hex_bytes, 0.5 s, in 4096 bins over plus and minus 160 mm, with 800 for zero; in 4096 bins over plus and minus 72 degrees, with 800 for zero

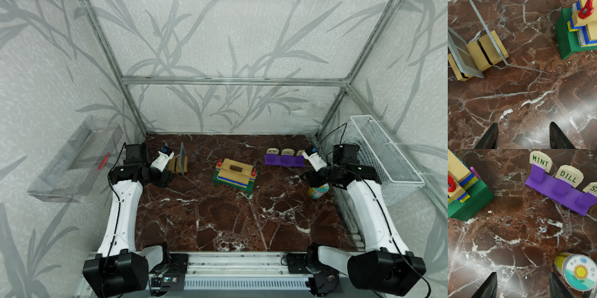R 355 656 404, -26 83 50, 89 0 45, 50. L -231 653 400, 25 82 51, 90 0 -44, 49. Camera 886, 1 77 64, 100 -1 0

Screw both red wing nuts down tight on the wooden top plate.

8078007FF8038077FB7747F97FD7FE8017FC800784
